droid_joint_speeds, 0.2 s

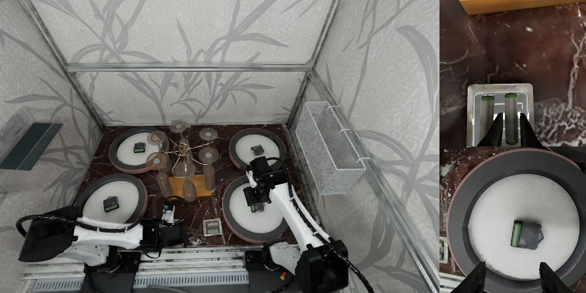R joints 15 65 52 -63 0 0, 211 -250 132, 23 6 -97, 25 -97 0, 59. L joints -78 81 31 -28 -28 -72, 123 95 20, 50 -9 -86, -8 -100 6, 19. Camera -139 -90 904, 63 -2 -78, -1 -100 1

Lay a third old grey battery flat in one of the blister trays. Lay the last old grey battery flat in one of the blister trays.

[0.00, 0.00, 0.00, 0.00, 0.00, 0.00, 0.37, -0.01, -0.09, 0.08, -0.16, 0.00, -0.01, 0.80]
